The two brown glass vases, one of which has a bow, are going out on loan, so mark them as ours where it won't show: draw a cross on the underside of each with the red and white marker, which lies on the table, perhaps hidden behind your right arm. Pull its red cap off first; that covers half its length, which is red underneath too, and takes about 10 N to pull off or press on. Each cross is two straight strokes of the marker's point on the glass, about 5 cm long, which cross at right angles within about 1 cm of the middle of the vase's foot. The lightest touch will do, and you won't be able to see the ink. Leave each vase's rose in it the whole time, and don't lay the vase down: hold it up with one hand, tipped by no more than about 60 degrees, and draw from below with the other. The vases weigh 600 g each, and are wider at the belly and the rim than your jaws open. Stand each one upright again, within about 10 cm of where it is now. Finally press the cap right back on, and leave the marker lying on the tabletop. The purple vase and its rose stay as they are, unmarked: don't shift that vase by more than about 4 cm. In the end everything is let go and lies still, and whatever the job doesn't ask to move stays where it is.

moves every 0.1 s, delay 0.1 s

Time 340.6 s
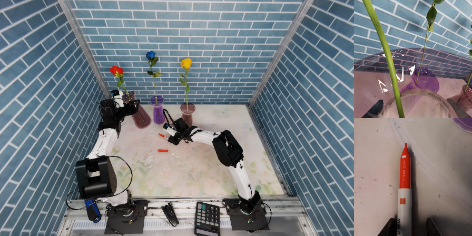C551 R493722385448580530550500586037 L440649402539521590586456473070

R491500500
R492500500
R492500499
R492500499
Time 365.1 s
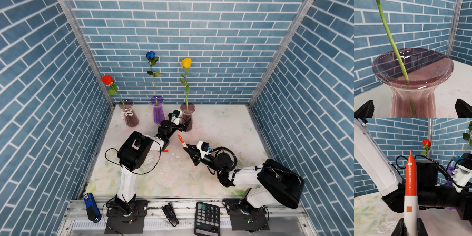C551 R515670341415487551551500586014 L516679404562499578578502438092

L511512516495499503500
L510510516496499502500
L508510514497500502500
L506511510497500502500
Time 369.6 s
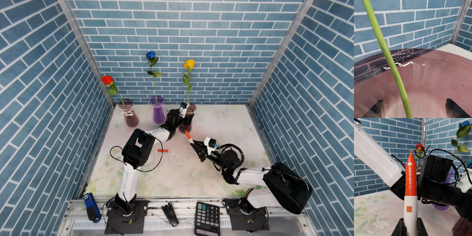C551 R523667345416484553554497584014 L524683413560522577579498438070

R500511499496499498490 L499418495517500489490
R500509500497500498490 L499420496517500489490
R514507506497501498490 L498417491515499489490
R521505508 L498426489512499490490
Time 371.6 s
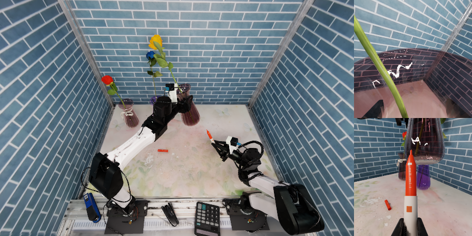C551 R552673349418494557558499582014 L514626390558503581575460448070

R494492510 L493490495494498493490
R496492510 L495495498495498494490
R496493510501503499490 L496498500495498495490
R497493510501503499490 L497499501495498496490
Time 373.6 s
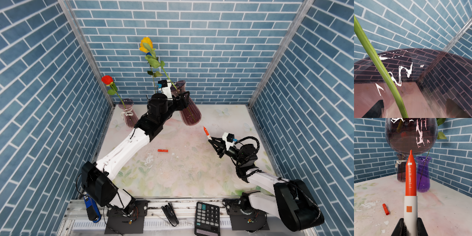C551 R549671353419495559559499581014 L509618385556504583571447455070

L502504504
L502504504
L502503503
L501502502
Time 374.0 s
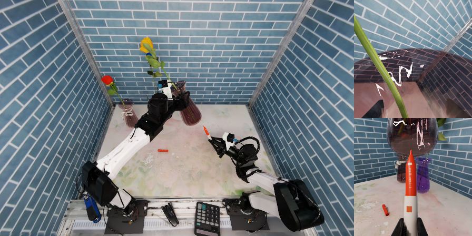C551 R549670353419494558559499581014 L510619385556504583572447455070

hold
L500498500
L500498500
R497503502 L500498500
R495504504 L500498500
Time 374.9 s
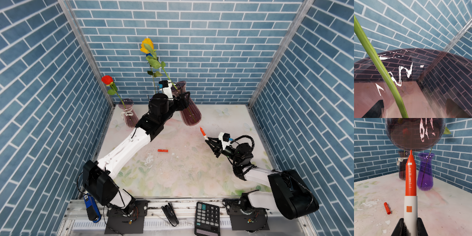C551 R544675355418497557557502582014 L510619385556505583572447455070

R480505522505503501490
R481504522505503501490 L500498499
R483503520505503501490
R486499517505503501490 L500498500
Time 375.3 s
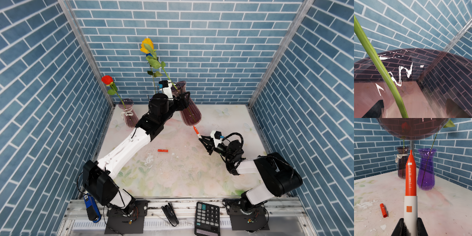C551 R537680361418498556556502583014 L510619385556505583572447455070

R492490511505503501490 L500498500
R497485506504502501490 L500498500
R500483503503502501490
R500481502 L500498500
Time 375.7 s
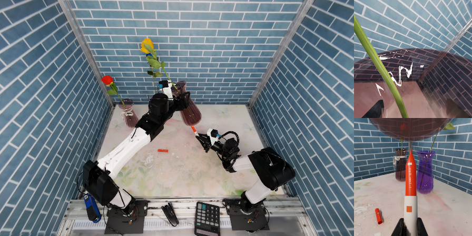C551 R534679364418496558558499582014 L510619385556505583572447455070

R501480501 L500498499
R501482500 L500498500
R503487498
R505487497
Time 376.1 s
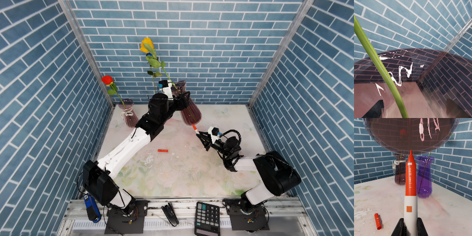C551 R534674364419495558558499581014 L510619385556504583571447455070

R507486496
R509486495 L500502499
R510485493 L500503499
R511485492 L500504500
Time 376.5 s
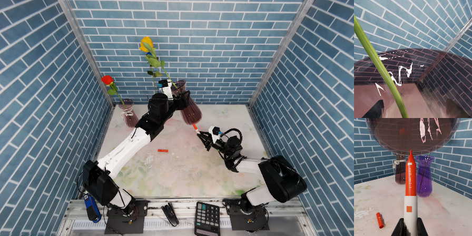C551 R535673363419497559559500581014 L510618386556502583571447454070

R512485491 L500505500
R511486490 L500506500
R511486489 L500506500
R511486489 L500506500
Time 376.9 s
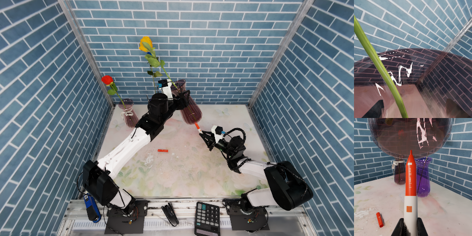C551 R538670362420497560560500580014 L510617386555502583571447454070

R511486488502498501490 L500506500
R511487488502498501490 L501506499
R510494488502498501490 L501505499
R510502489503498501490 L500505500
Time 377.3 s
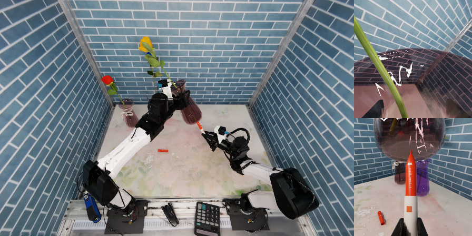C551 R541668360420497560560500580014 L510618386555502583571446454070

R509509491503498501490 L500504500
R509513494503499501490
R506515505 L501495499
R504516514 L500492500503500498490
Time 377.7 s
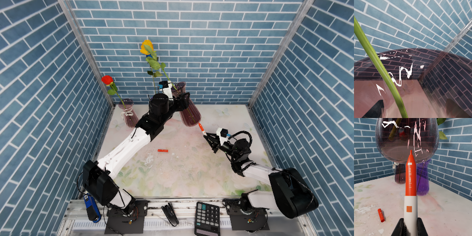C551 R543670359419496559559498581014 L510621386555507583573447456070

R503512520 L500492500503500497490
R501504523 L500492500503500497490
R500490517504499502490 L500492500503500497490
R499486510503498502490 L500492500503500498490
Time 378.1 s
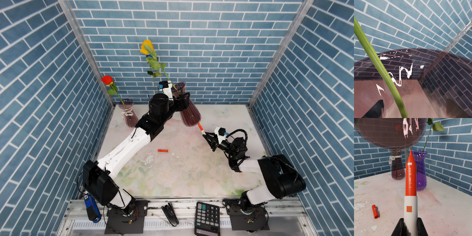C551 R543677366420497559559500580014 L510621386555507583572447456070

R498483502 L500494500503500498490
R498483499 L500496500
R497483497 L500498500
R497484497
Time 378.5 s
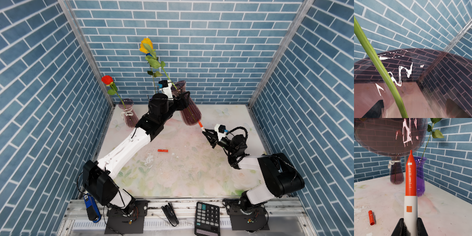C551 R543672367419494559559497581014 L510619386555504583572447455070

R495490495
R493493492 L500502500
R492494491 L500503500
R492494489 L500504500
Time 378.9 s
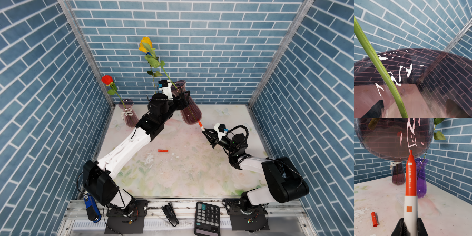C551 R541670366419496558558498581014 L510618386555502583571447454070

R492495487 L500505500
R492495485 L500506500
R492495484 L500506499
R492494484 L500504499
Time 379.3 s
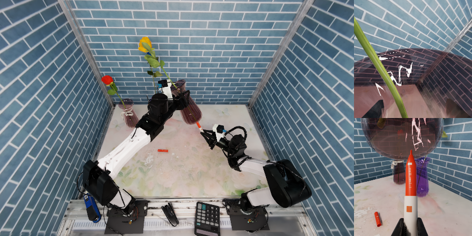C551 R539670364419497559559500581014 L510618386555502583571447454070

R492493484503500501490 L500503499
R492492484503500501490 L501503499
R493493484503499501490 L501503499
R494493485503499501490 L501502499
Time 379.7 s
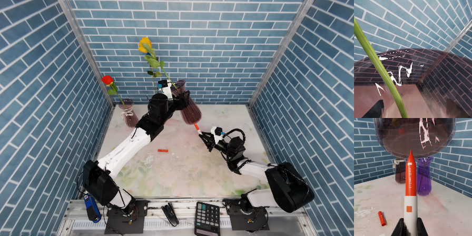C551 R537671361420498559559501580014 L510618386555502583571447454070

R495498486504499501490 L500502499
R497502486504499501490
R499502489504499501490
R500503491504500501490 L500497500
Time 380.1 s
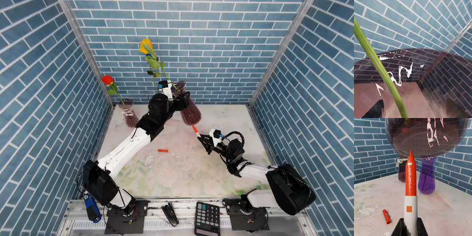C551 R535672357419498558558501581014 L510620386556505583572447455070

R501504494504500501490 L499495500
R501507494503500501490 L499494500
R502509495 L499494500
R502510494 L499494500
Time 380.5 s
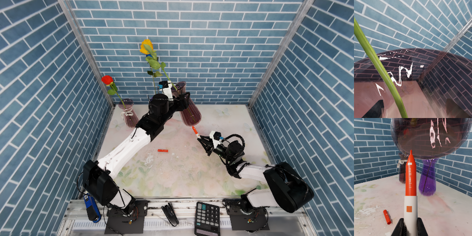C551 R535673356419496558558499581014 L510620386556505583572447455070

R501509495 L499495500
R501508495 L499495500
R501507496 L499495500
R502506496 L500495500
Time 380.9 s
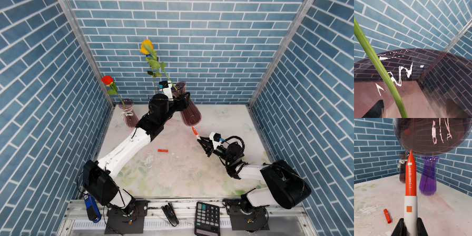C551 R534674355418495558558499582014 L510620386556505583572447455070

R502506497 L500495500
R502507497 L500495500
R502507497 L499495500
R502508497 L499495500
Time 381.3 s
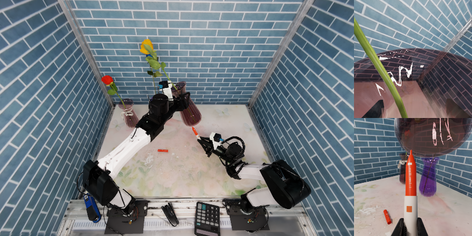C551 R535674355418494558558498582014 L510620386556505583572447455070

R501506498 L499495500
R501503499 L499496500
L499496500
L500496500
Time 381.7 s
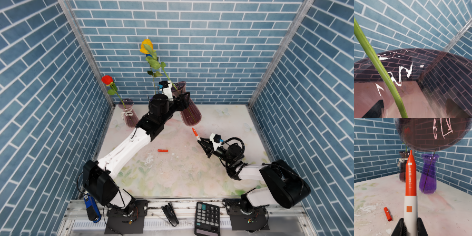C551 R535676355419495558558499581014 L510620386556505583572447455070

L499496500
L499496500
L500496500
L499496500
L499496500
L500496500
L500496500
L500496500
L500496500
L500496500
L500496500
L500497500
L500496500
R501501499 L502499502501500500490
R502501498 L505503503502500501490
R507501496 L511511507503501503490
R511501494 L517520511505501506490
R516495491 L523534516505502509490
R519489489 L529551521505502512490
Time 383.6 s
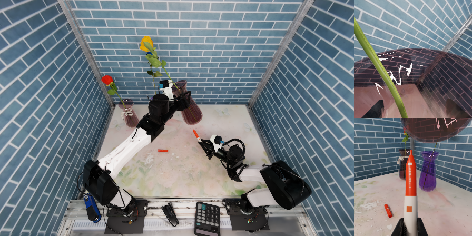C551 R537678353419496559559499581014 L512618385556500583571449451070

R516488489 L526557522502501513490
R513492488 L526561521502501514490
R512497489495497499490 L524557520504501513490
R512500490494498498490 L521547517506501511490
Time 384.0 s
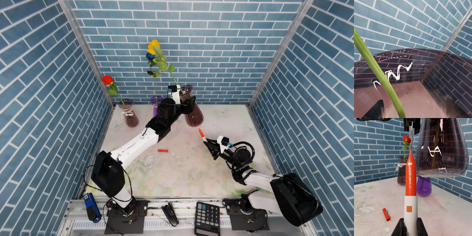C551 R543671350420490559560495580014 L519630390558503582575458448070

R509501491493498498490 L519547519507501512490
R507504491492497498490 L517548521507501513490
R505508494491497498490 L514545520507501512490
R504509496491498499490 L511549523506502512490
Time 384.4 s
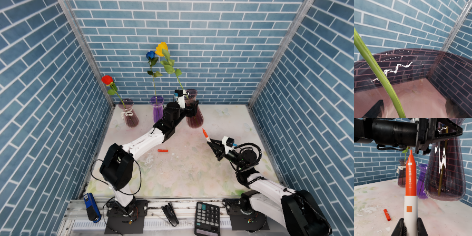C551 R546666347420490559560493580014 L524640395558503581577468445070

R501510498491498499490 L508552525506502513490
R501509499492498499490 L507549524506503512490
R501508500493499500490 L502551527507502513490
R501507501494499500490 L498550529507502513490
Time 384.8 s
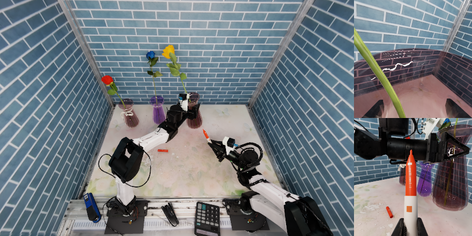C551 R547667346419492559559494581014 L527649400559503580579477443070

R500506501495499500490 L497544526507503512490
R500506501495499500490 L497545525507503512490
R500505501496499500490 L497544523508504511490
R500503501 L500533517508504509490
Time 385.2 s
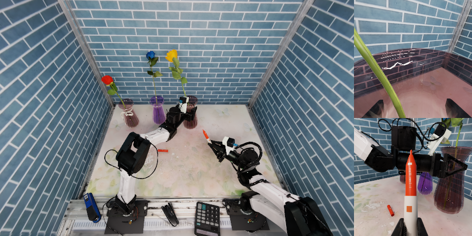C551 R547668346419494558559497581014 L525664409559506580580488442070

L500532514507503507490
L500528511506503506490
L500522508506503505490
L500523507505503504490
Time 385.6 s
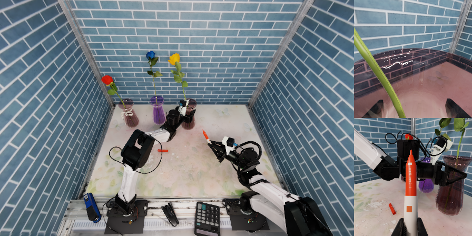C551 R547669346419495558558499581014 L525672413560506579580495440070

R500498501 L499525505504502504490
R501498501 L499525504503502504490
R500497501 L499527503501501504490
R500497500 L498528502500501504490
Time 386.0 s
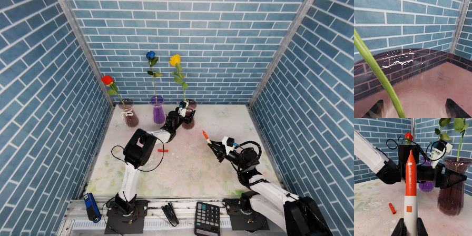C551 R547669346419495558558499581014 L525675414561503579579497439070

R500497500 L498529502500501504490
R500497500 L498530501499501504490
R500497500 L497532501499501505490
R500497500 L497532501498501505490
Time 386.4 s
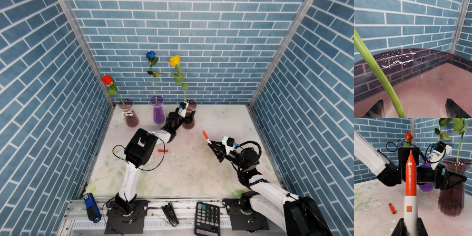C551 R547669346419495558558499581014 L525676414561501579579497439070

R500497500 L497531500498501505490
R500497500 L497530500498501505490
L497529500498501505490
L496529500498501505490
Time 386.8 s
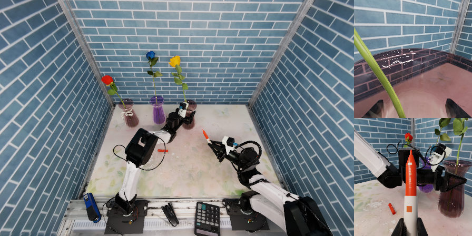C551 R547669346419495558558499581014 L526676414561500579579498439070

L496529500497501506490
L497528500497501505490
L498520500498500504490
L500509500
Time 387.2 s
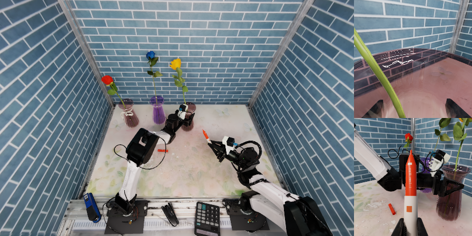C551 R547668346419495558558499581014 L525682414562503579579499438070

L500503499
L500502499
L500502500
L500502500
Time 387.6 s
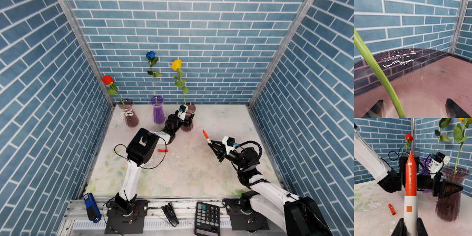C551 R547668346419495558558498581014 L524683414562504578578501438070

L500502500
L500502500
L500502500
L500502500
L500502500
L500502500
L500502500499500500524
L500502500499500500524
L500502500499500500522
L501514500494500503500
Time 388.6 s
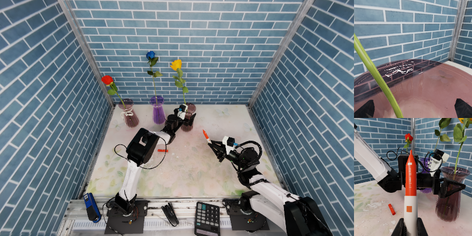C551 R547668346419495558558498581014 L524679414562498578579501438092

L501519500492500504500
L501520500492500504500
L501519500492500504500
R500502502502501498490 L498518497493500504500
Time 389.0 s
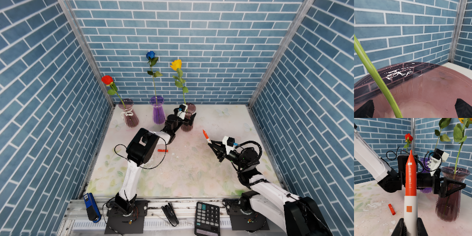C551 R547668346419495558558498581014 L524679414562498578579501438092

R500504503503502496490 L496514493494501503500
R502512510510504489490 L486510481496500502500
R504520517516506482490 L477508469496500502500
R507529523522508474490 L469505461498500502500
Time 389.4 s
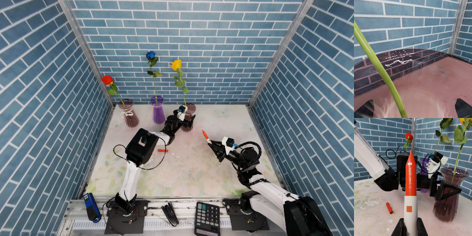C551 R547670347419496558558491581014 L523683411562504578578501438092

R509531526528509468490 L465498460500500502500
R511529526532508464490 L466507472500501509495
R511528526535507462490 L470519483498502518495
R513530525534506461490 L473538494494505530489
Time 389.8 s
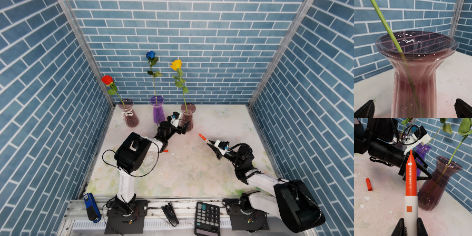C551 R549681354423508563555459572014 L512683400561509579579502438089

R513533523534504460490 L474559497488507541492
R514533521533502459490 L471571491483512546488
R514533520532501458490 L469571485480516548492
R513529516529499461490 L464563472478521546486
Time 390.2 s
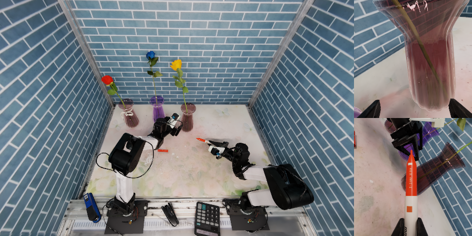C551 R553693360430519569534423555014 L504695401558535574571523434075

R512527513526499464490 L461557461476525544491
R510518509520499474490 L458549445473530540486
R506511506514499483490 L456544434470534536490
R504503504509500490490 L455533419467537530485
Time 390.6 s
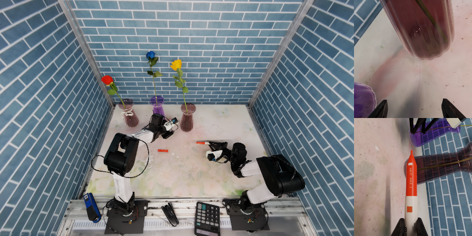C551 R556701363435526572505408538014 L493706395549568554544534417058

R502501502506500495490 L456522410465538524491
R502501501503501497490 L463510407466536516489
R502501500 L469500409467534510493
R502502500 L480498425473525505495
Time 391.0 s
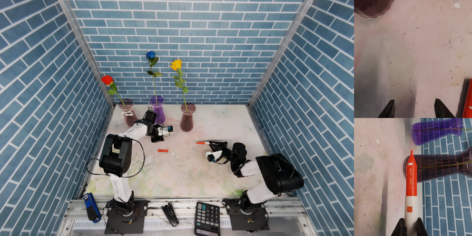C551 R556701364436525572500405532014 L480709378542588521509519402043

R501502500 L487499440478518502500
R501502500 L494502456483511500500
R501502499 L497502468487507499500
R500502499 L499501476489504499500
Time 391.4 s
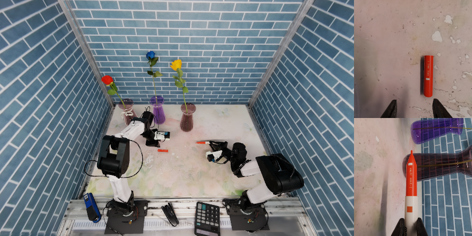C551 R556701364437525573499405532014 L476708366540592503492506400040

R500503498 L499501480490502498500
R500503498 L500501481491501498500
R499503498 L500502481491501498500
R500503498 L500503483492501499500
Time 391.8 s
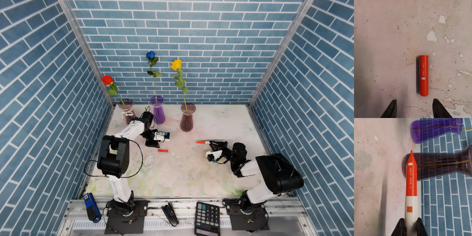C551 R556701365437525574499405531014 L476708365540592501491505401040

R500503498 L499503486493501500500
R500502498 L499503490495500500500
R499502498 L499503494496500500500
L499503497
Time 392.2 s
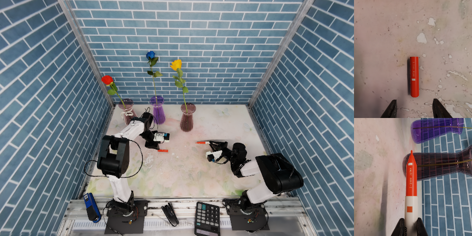C551 R556701364437525574499405532014 L476708362541591495490500401040

L499503498
L500503500
L500503500
L500503501
L500503500
L500503500
L500502501
L500502501
L500502500
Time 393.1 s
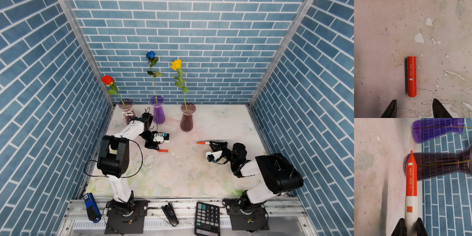C551 R557701364437525574499405532014 L476708361541591494490498401040

hold
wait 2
L500504501
L501507501
L503517501
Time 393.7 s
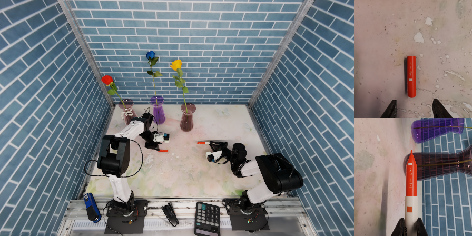C551 R557701364437525574499405532014 L476709361541591494490498401040

L504524500
L504525499
L504523500
L505518501
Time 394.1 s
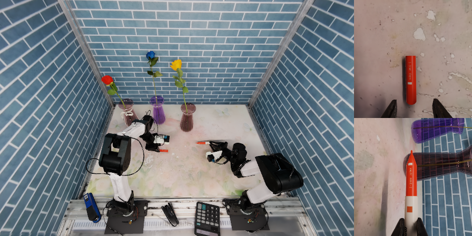C551 R557701364437525574499405532014 L476714361541591493490497401040

L506516500
L507515499
L506511499
L505510499
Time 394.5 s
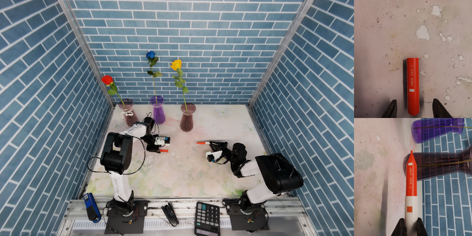C551 R557701364437525574499405532014 L477718361541591494490498401040

L505510498
L505512497
L505511496
L504509497
